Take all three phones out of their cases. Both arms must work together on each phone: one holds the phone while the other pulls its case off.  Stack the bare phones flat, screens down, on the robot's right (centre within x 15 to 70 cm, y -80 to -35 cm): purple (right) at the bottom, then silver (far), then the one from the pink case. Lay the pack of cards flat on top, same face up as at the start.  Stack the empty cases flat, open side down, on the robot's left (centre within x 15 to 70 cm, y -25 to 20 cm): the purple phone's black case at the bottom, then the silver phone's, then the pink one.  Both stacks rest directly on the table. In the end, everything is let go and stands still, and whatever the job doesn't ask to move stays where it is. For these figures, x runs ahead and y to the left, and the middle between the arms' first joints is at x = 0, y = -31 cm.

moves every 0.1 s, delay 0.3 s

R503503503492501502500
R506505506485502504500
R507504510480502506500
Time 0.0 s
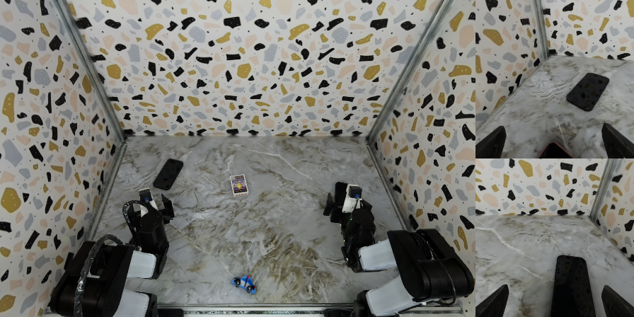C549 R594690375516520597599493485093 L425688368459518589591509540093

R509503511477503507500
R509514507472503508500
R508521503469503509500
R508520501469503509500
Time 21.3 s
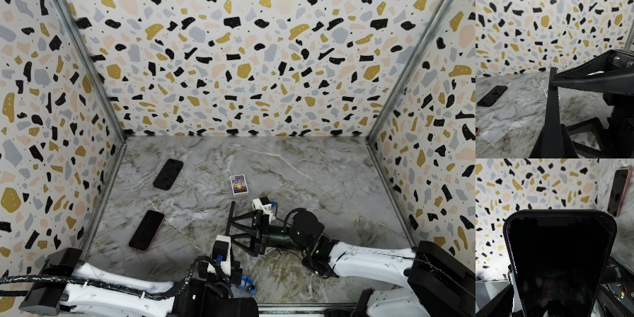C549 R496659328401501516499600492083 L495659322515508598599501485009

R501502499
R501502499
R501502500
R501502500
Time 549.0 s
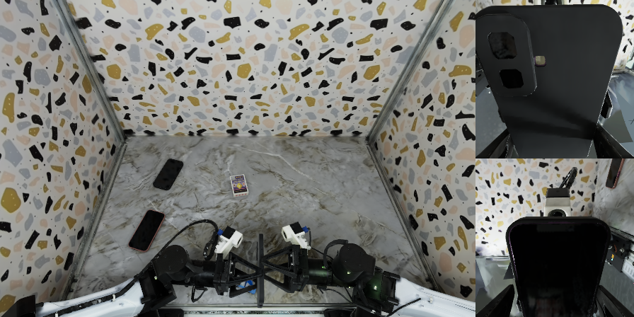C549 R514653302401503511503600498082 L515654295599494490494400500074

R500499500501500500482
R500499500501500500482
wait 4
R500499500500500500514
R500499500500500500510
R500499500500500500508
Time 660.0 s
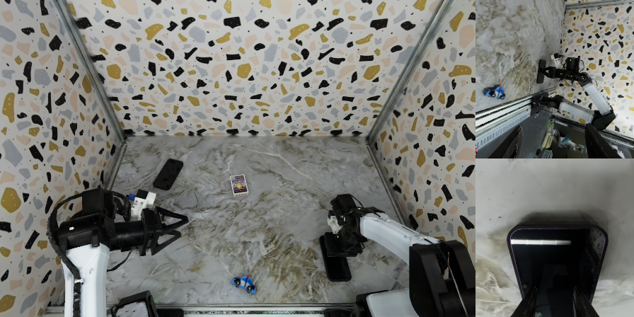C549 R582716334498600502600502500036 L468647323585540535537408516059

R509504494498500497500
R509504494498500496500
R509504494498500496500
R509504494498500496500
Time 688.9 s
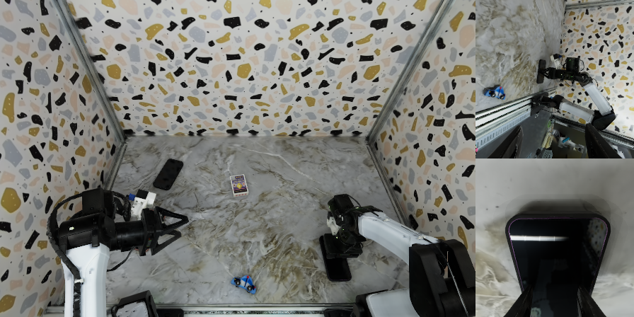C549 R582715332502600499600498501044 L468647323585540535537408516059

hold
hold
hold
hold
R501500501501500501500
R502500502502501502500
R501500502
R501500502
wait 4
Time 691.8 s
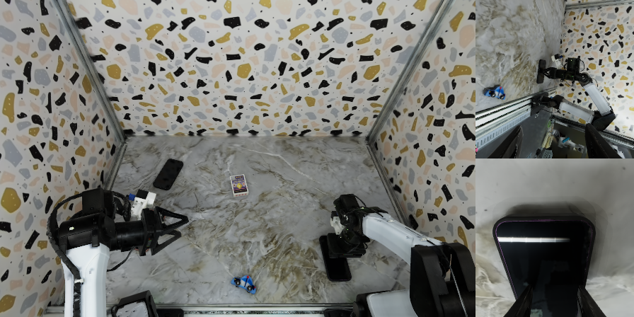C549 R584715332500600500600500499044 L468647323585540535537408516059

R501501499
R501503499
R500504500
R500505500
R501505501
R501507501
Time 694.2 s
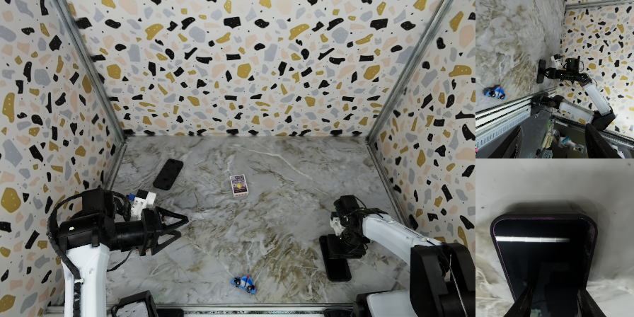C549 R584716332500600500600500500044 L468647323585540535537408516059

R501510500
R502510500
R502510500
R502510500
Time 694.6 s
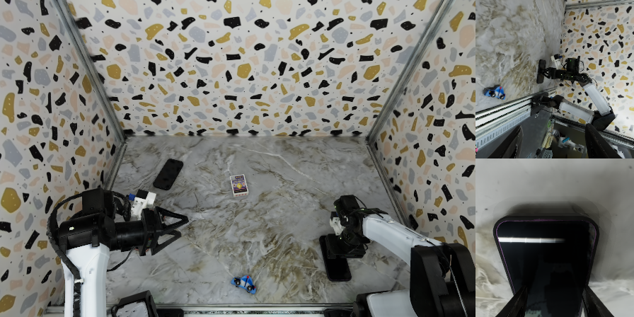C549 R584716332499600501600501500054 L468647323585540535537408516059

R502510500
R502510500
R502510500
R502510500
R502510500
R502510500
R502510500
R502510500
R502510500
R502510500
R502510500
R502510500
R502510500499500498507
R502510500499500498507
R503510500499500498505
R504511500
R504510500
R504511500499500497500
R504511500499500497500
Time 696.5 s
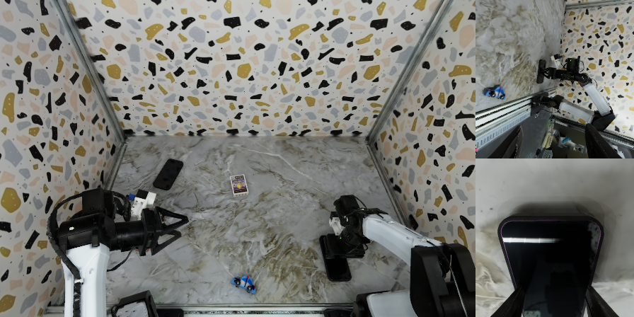C549 R583716332498600501600502501061 L468647323585540535537408516059

R504510500499500497500
R504511500499500497500
R504511500499500497500
R504511500499500497500
R504511500499500497500
R504511500499500497500
R504511500499500497500
R504511500499500497500
R504511500499500497500
R504511500499500497500
R504511500499500497500
R504511500499500497500
R504511500499500497505
R504511500499500497505
R505511500499500497500
R506511500499500496500
R506511500499500496500
R506511500499500496500
R506511500499500496500
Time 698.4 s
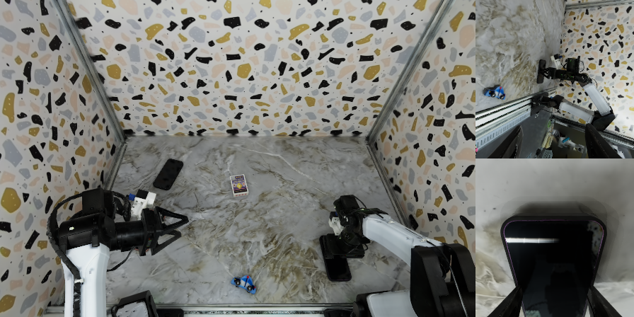C549 R583715332497600501600503501064 L468647323585540535537408516059

R506511500499500496500
R506511500499500496500
R506511500499500496500
R506511500499500496500
R506511500499500496500
R506511500499500496500
R506511500499500496500
R506511500499500496500
R506511500499500496500
R506511500499500496500
R506511500499500496500
R506511500499500496500
R505509500499500497500
R504507500499500497500
R504506500
R503504500
R502502500500500498500
R501501500
R501499500
R500498500500500499500
R501498500
R501498501
R501498501
R501498501
R501498501
R501498501
R501498501
R501498501
R501498501
R501499502
R501499502
R501499502
R501499502
R499499502
R499499502
hold
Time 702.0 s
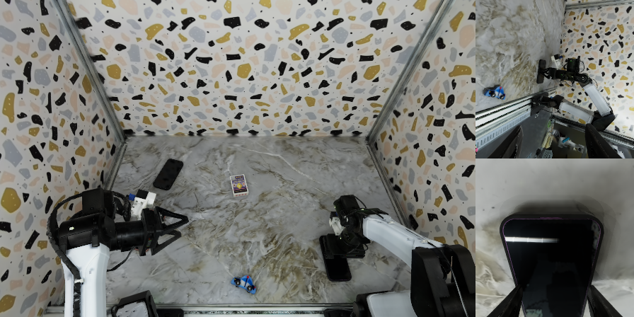C549 R583715332498600501600502501065 L468647323585540535537408516059

hold
hold
hold
R499501500499500501480
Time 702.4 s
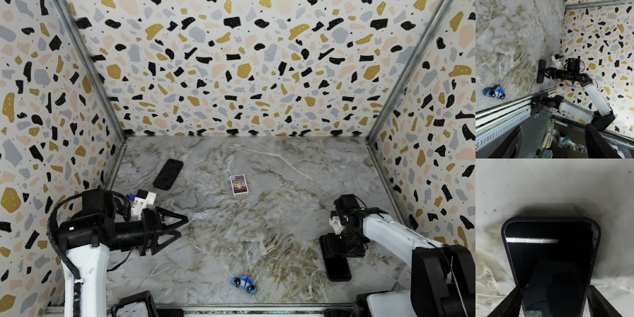C549 R583715333498600501600502500065 L468647323585540535537408516059

R499501500500500501480
R500501500500500500489
hold
hold
hold
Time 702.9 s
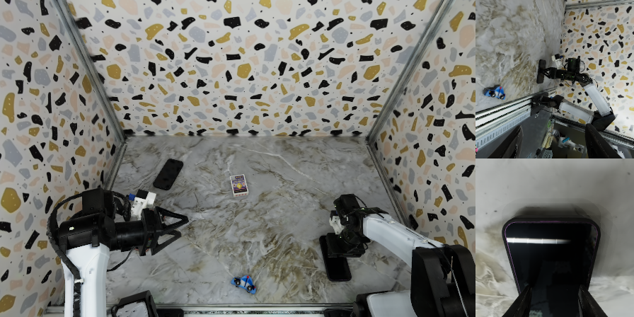C549 R583715333498600502600502500046 L468647323585540535537408516059

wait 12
R499500498499500499500
R497500498499500497500
R497500499
hold
hold
R502499501
R501499501
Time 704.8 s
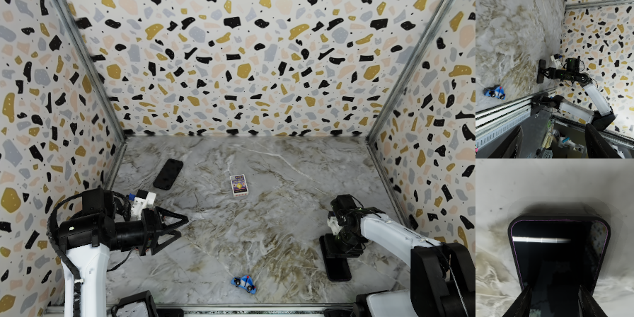C549 R582715332499600501600501502046 L468647323585540535537408516059

hold
hold
hold
hold
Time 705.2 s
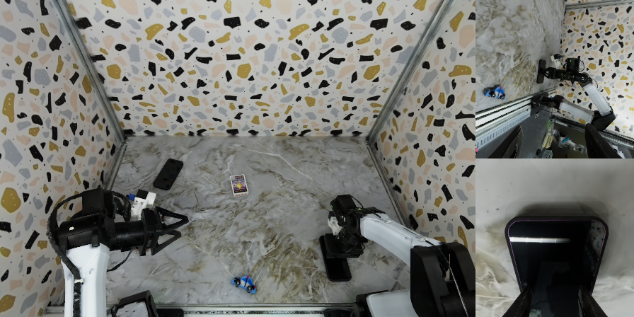C549 R582715332500600501600500501046 L468647323585540535537408516059

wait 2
R498499501
R496499501
R494499501
R494499501
R496499502
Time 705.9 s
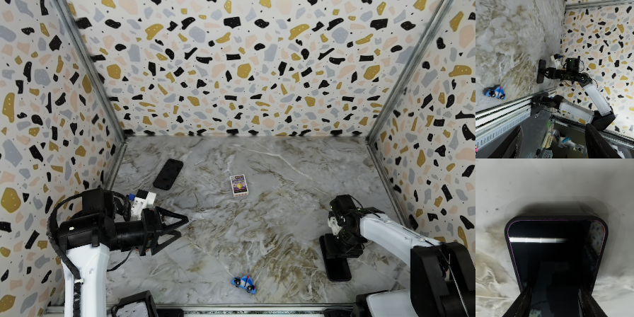C549 R582715332500600501600500501046 L468647323585540535537408516059

R498499502
R499499502
R499499502
R499499502
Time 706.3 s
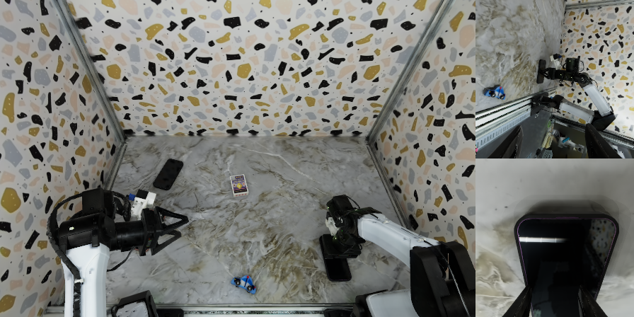C549 R580715332500600500600500501046 L468647323585540535537408516059

R499499502
R499499502
hold
hold
hold
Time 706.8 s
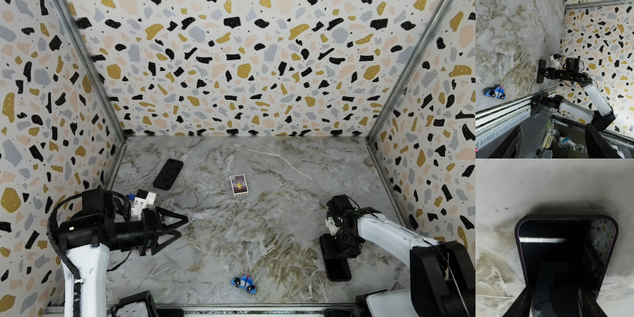C549 R580715332500600501600500500046 L468647323585540535537408516059

hold
R500501500
R500503500
R500504500
R500505501
R500507500
R501508500
R501509500
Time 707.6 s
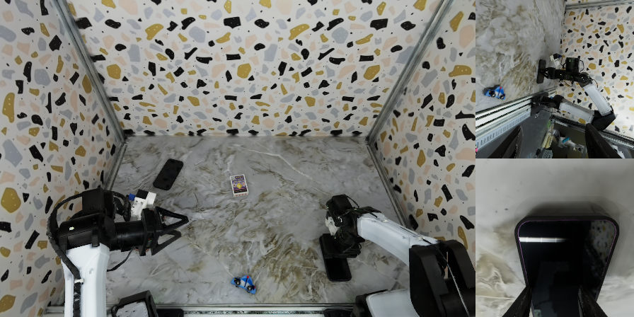C549 R580715332500600500600500500046 L468647323585540535537408516059

R501511500
R501511500
R501511500
R501510500
R501510500
R501510500
R501510500
R501510500
R501510500
R501510500
R500510500
R500510500
R501510500
R501510500
R501510500500500500510
R501510500500500500510
R501510499500500500507
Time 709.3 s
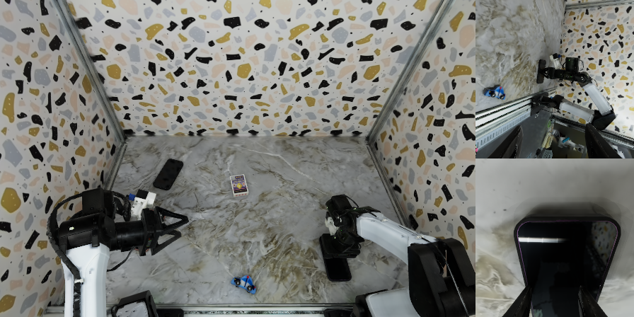C549 R580716332500600500600500500046 L468647323585540535537408516059

R500510499
R500510499
R500510499
R499510499
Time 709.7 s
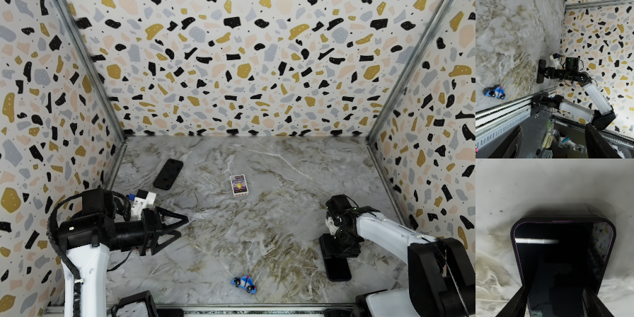C549 R581716332502600500600498500055 L468647323585540535537408516059

R499510499
R500510499
R500510499
R500510499
R499510499
R499510499
R500510499
R500510499
R500510499
R499510499
R499510499
R500510499
R500510499500500501507
R500510499500500501507
R498510499
R497510499
R497510499
R497510499
R497510499
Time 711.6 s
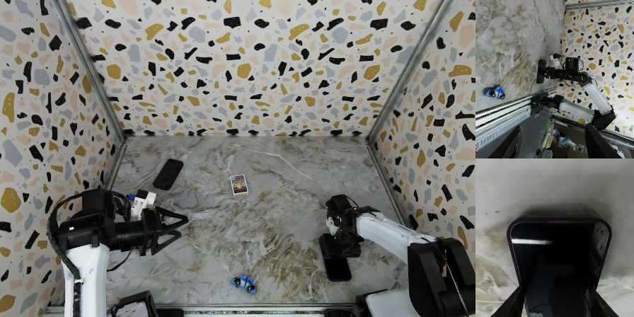C549 R581716332503600500600497500060 L468647323585540535537408516059

R497510499
R497510499
R497510499
R497510499
R497510499
R497510499
R497510499
R497510499
R497510499
R497510499
R497510499
R497510499
R497510499500501502505
R497510499500500502505
R497510499
R496511499500501503500
R496511499500501503500
R496511499500501503500
R496511499500500504500
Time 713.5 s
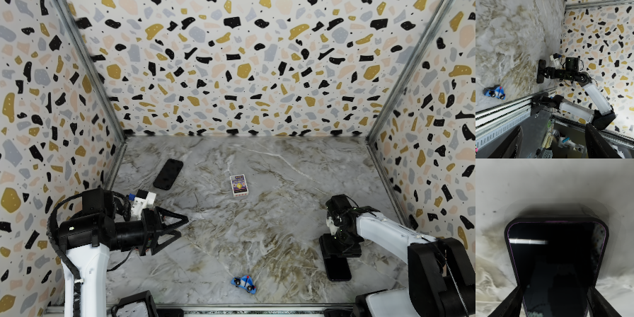C549 R582716332504600500600496501064 L468647323585540535537408516059

R496511499500501504500
R495511499500500503500
R495511499500500503500
R495511499500500504500
R496511499500501504500
R496511499500501503500
R495511499500500503500
R495511499500500504500
R496511499500501504500
R496511499500501503500
R495511499500500503500
R495511499500500503500
R496508499
R497506499
R497504499500500501500
R498501500
R498499500
R499497500500500500500
R499497501
R499498501
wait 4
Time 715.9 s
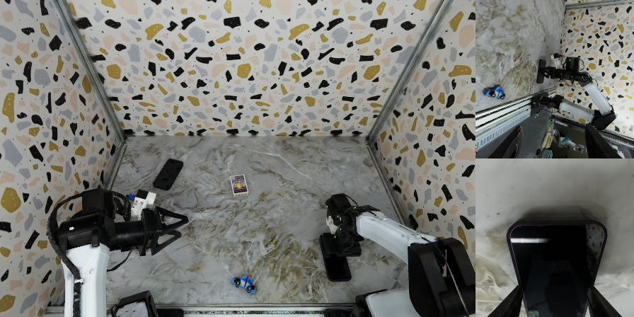C549 R582715333505600500600495501064 L468647323585540535537408516059

R499500499500500500481
R499500499500500500481
R499500499500500500489
hold
hold
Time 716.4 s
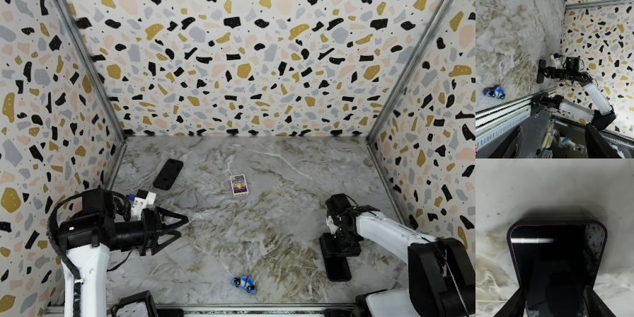C549 R582715333505600500600495501052 L468647323585540535537408516059

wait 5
R501500499500500501500
R502500499500500503500
R503500499500500504500
R503500498500500504500
R502501497500500503500
R501502497
R501502496
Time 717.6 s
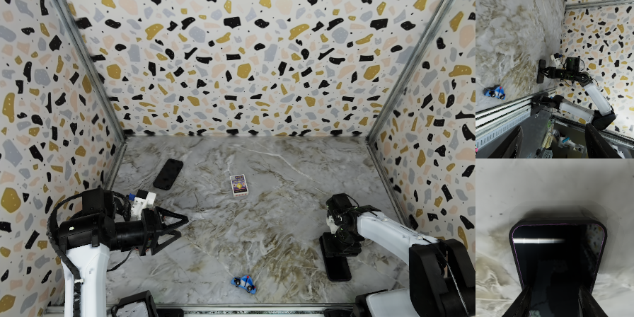C549 R582715333503600501600497500047 L468647323585540535537408516059

R501503496
R502503496
R501502497
hold
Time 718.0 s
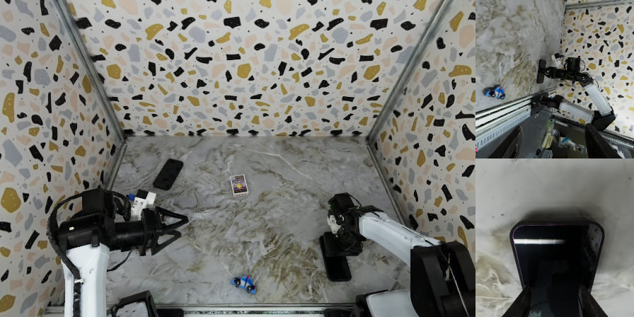C549 R582714333502600502600498500047 L468647323585540535537408516059

hold
hold
R501500501500500500539
R502501501500500500539
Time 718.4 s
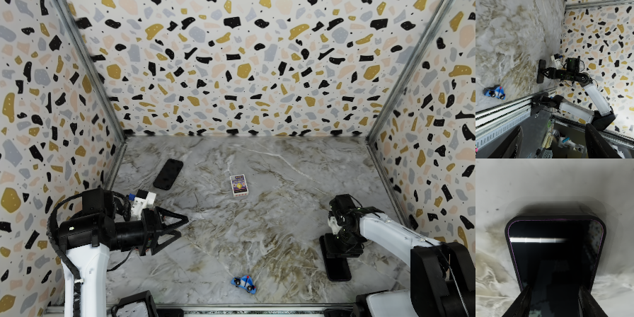C549 R582715332501600501600499500047 L468647323585540535537408516059

R502500501500500500522
hold
hold
hold
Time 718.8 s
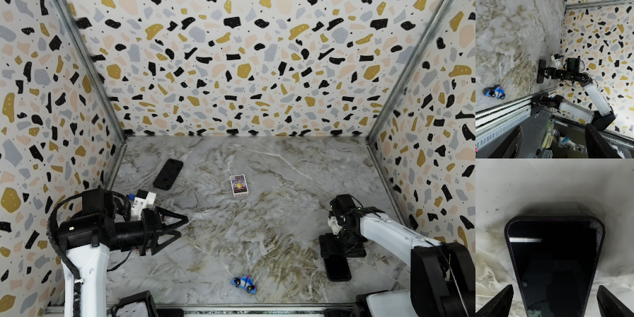C549 R582715332501600501600499500084 L468647323585540535537408516059

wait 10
R500502500
R500503500
R500504500
R500505499
R500506498
R500507498
R500506498
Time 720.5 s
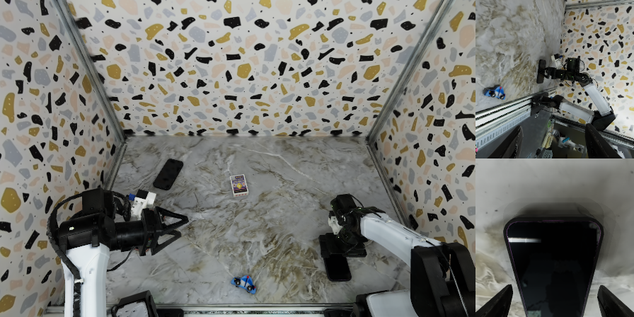C549 R582715333501600501600499501085 L468647323585540535537408516059

R500505498
R500504498
R500504498
R500503498
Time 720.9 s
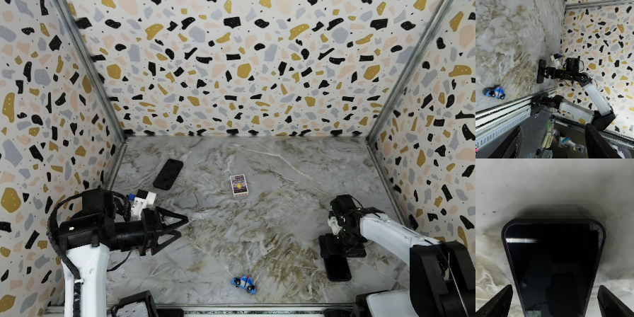C549 R582716333501600501600499501085 L468647323585540535537408516059

R500502499
hold
hold
hold
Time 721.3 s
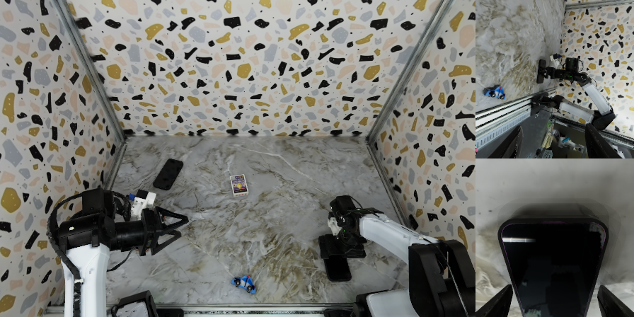C549 R583716332501600500600499501085 L468647323585540535537408516059

R500500499500500500470
R500500499500500500470
R500500499500500500482
R501500500500500500483
R501500500500500500483
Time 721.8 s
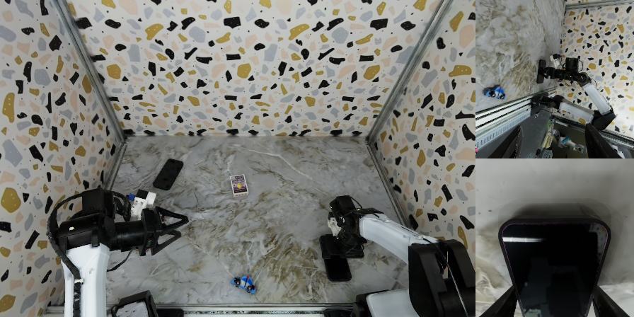C549 R582717332500600500600500501074 L468647323585540535537408516059

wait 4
R500495499
R500490499
R500471500
R500452501
R493439509505502503490
R486437514509504507490
R476457513510507511490
R469475513512510515490
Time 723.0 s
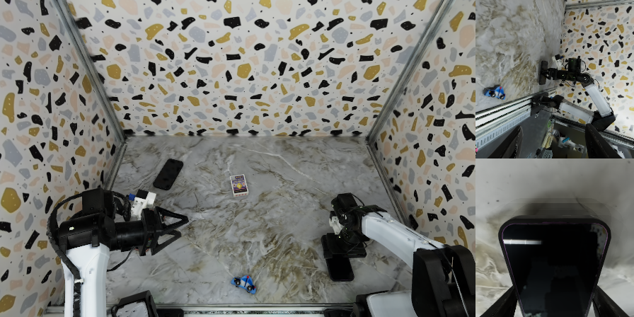C549 R582710332500600500600500500073 L468647323585540535537408516059

R462483516513510519490
R458484521516511522490
R455482524517510524490
R453480526518510525490
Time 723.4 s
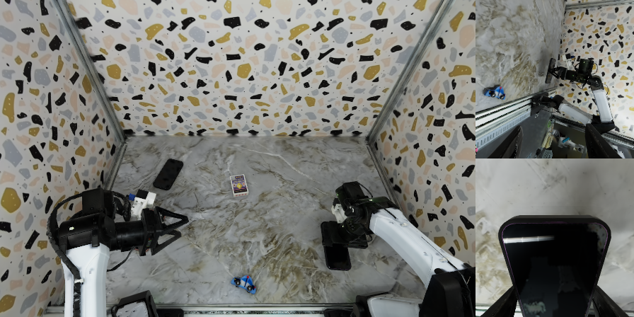C549 R578699336492599510599509494073 L468647323585540535537408516059

R451475526518509527490
R450470525518508529490
R449464523517506531490
R449460521516504532490
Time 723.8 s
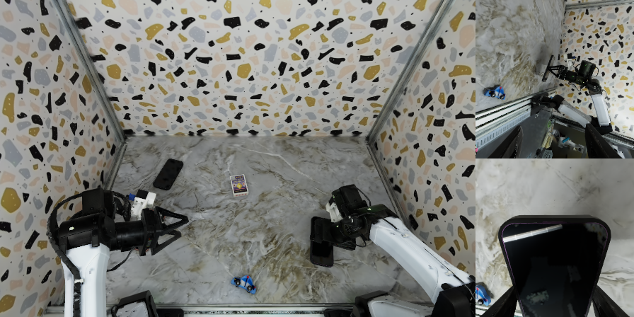C549 R567697339476595522595527486073 L468647323585540535537408516059

R448456517515502533490
R448453514515501534490
R448449508514498535490
R449444505513496536490
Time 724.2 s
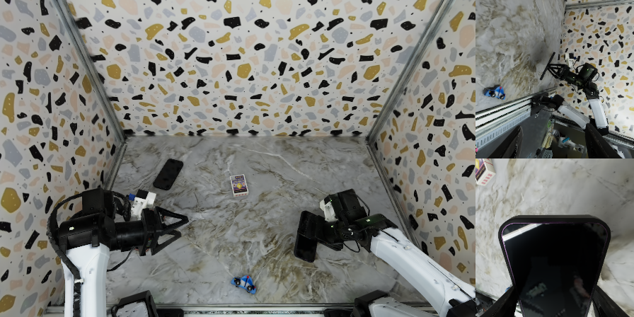C549 R556694341457584533585550483073 L468647323585540535537408516059

R451440501512494536490
R452437497512493536490
R455435490511490536490
R457433485510488536490
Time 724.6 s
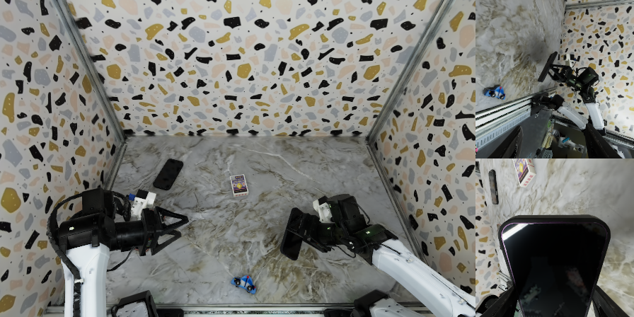C549 R545687340438569537569571484073 L468647323585540535537408516059

R461431479510486535490
R464430474510484534490
R468429469509483533490
R472429465508481533490
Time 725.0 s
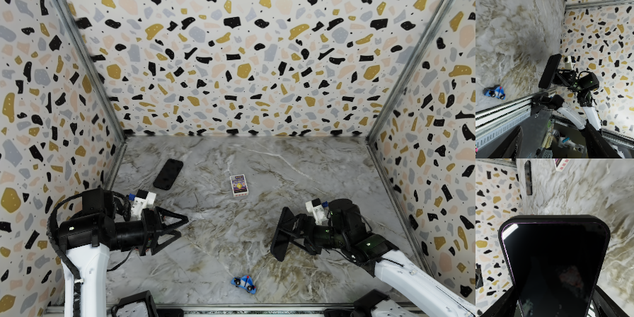C549 R535679336420550534548586487073 L468647323585540535537408516059

R477432461508480531490
R482436457508479529490
R487442464509483524490
R486448462510485521490
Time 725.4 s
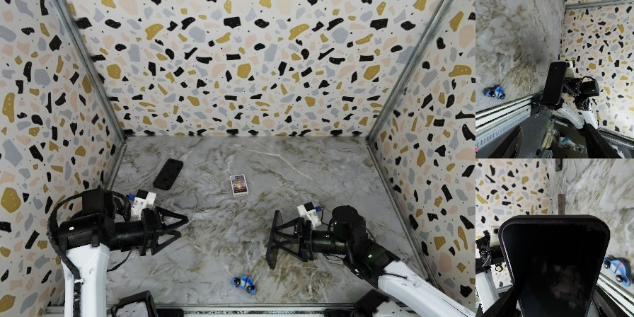C549 R527670327407529522527595489073 L468647323585540535537408516059

R485453459510488519490
R487460465510491516490
R487464472510496514490
R487467480510501513490
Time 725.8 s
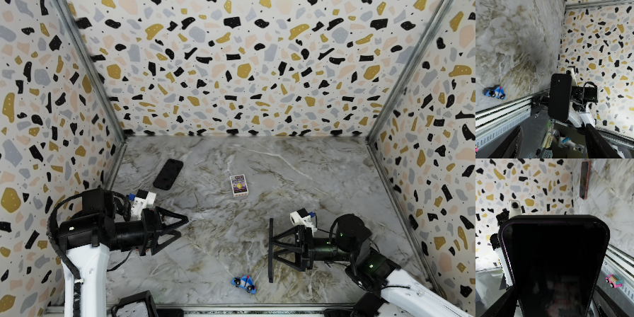C549 R522662315401515507514598489073 L468647323585540535537408516059

R487469481510503512490
R491468489510503513490
R493466495509505513490
R493466497508505513490
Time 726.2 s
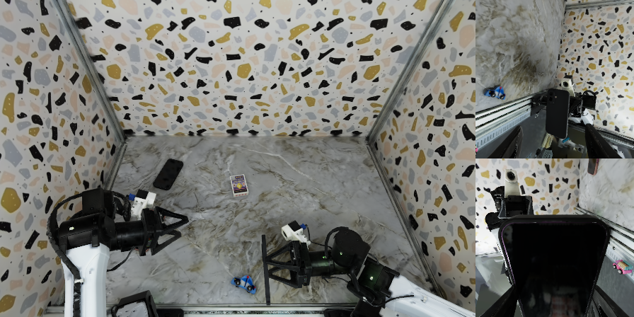C549 R518662304401512497512599490073 L468647323585540535537408516059

R492465494508504514490
R493465492508503514490
R494464495508503514490
R494463496508503515490
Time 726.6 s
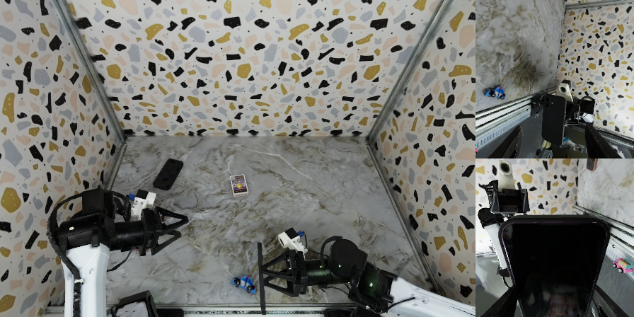C549 R515663300401513498514599492073 L468647323585540535537408516059

R494462496508503515490
R494462495507502515490
R495461498507502515490
R496461500507502516490
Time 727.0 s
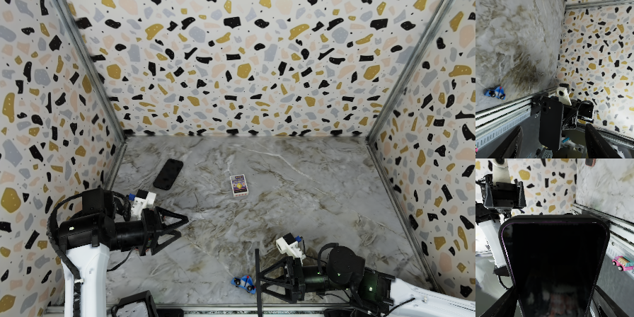C549 R514664297401515499515599493073 L468647323585540535537408516059

R497460501506502516490
R497459500506501516490
R498459500506501516490
R498459499506500516490
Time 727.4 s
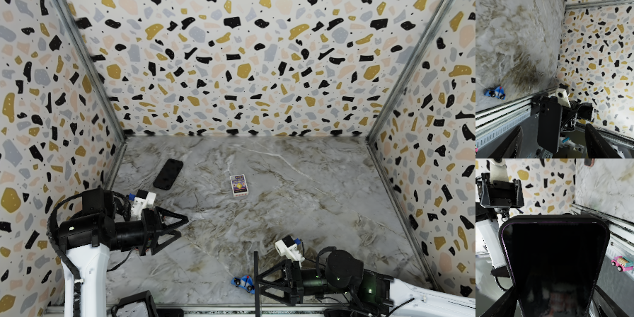C549 R513665296401515500515599493073 L468647323585540535537408516059

R498460500506500515490
R498463500505500514490
R499467500505500512490
R499472499504500510490
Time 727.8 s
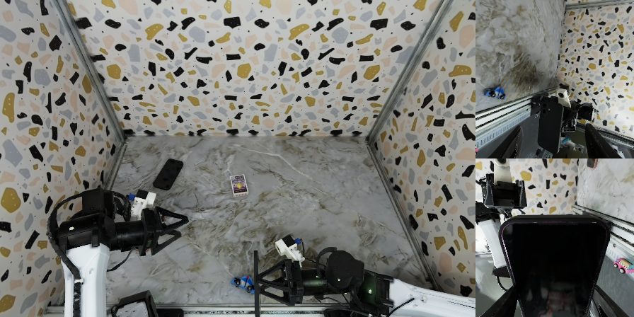C549 R513664296401513501513599494073 L468647323585540535537408516059

R499478499503500508490
R499484500502500505490
R500493501
hold
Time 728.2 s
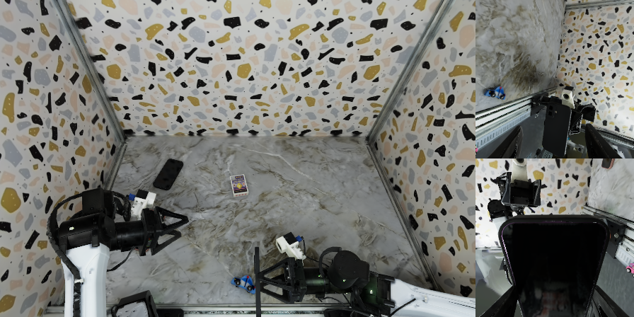C549 R513658296400505501505600497073 L468647323585540535537408516059

R500503501
R500504500
R500503500
R500503500
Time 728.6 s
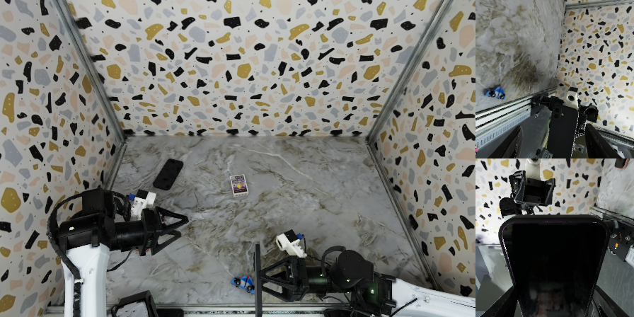C549 R512654295400501501501600499073 L468647323585540535537408516059

R500503500
R500503500
R500503500
R500503500
R500503500
R500503500
R500502500
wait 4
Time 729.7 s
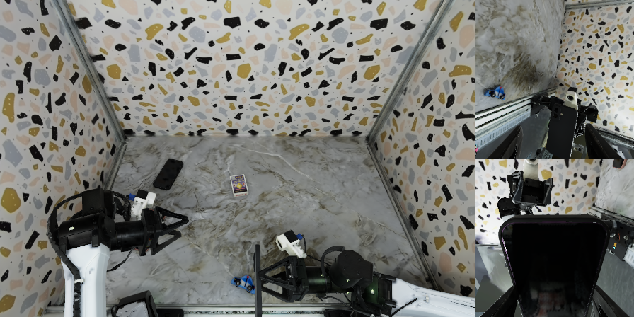C549 R512655295400502501502600499073 L468647323585540535537408516059

L511510495502503501500
L521520491503506503500
L528530490504509504500
L518521497505504504500
L519515502507501500500
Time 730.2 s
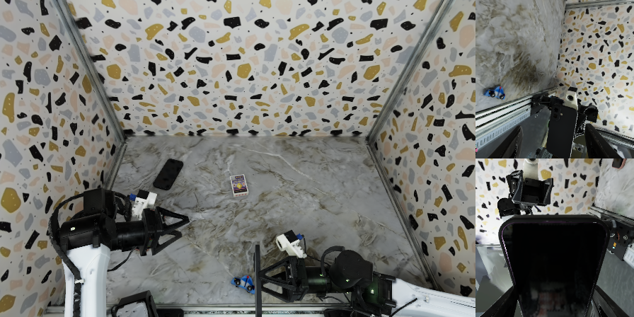C549 R513655295400502501502600499073 L470649322586540533537408515059

L524514502507501497500
L532515495509504494500
L532504493509503488500
L532494494508502482500
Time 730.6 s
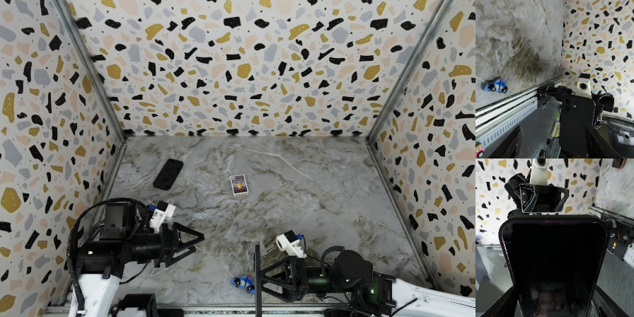C549 R513655295400502501502600499073 L478657315588540524540409507059

L523487500507499484500
L521479496505500481500
L520475492504501478500
L519475481502505475500
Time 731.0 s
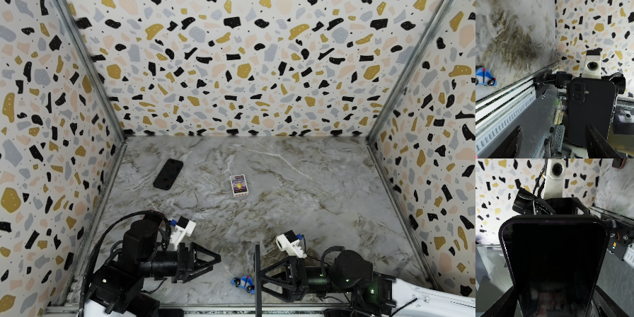C549 R513655295400502501502600499073 L489664306594532512532405499059

L516473479500505474500
L509471490500501478500
L512471496501499482500
L515473502502497485500
